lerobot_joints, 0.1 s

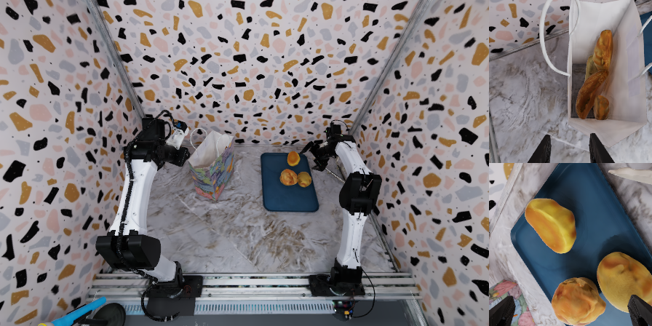R joints -4 133 125 -61 -25 40, 534 -278 123, 35 39 -85, -55 -65 -52, 98. L joints 2 88 101 -63 15 20, 391 280 318, 64 -23 -73, -38 -93 -4, 34. Camera -133 64 896, 64 -2 -77, -1 -100 2
{"right_j1.pos": -4.4, "right_j2.pos": 133.4, "right_j3.pos": 125.0, "right_j4.pos": -61.5, "right_j5.pos": -24.5, "right_j6.pos": 40.3, "right_grip.pos": 99, "left_j1.pos": 2.3, "left_j2.pos": 88.1, "left_j3.pos": 101.5, "left_j4.pos": -62.7, "left_j5.pos": 14.5, "left_j6.pos": 20.0, "left_grip.pos": 34}

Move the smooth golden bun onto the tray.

{"right_j1.pos": -3.5, "right_j2.pos": 136.0, "right_j3.pos": 129.9, "right_j4.pos": -63.4, "right_j5.pos": -23.0, "right_j6.pos": 25.6, "right_grip.pos": 100, "left_j1.pos": 2.3, "left_j2.pos": 88.1, "left_j3.pos": 101.5, "left_j4.pos": -62.7, "left_j5.pos": 14.5, "left_j6.pos": 20.0, "left_grip.pos": 35}
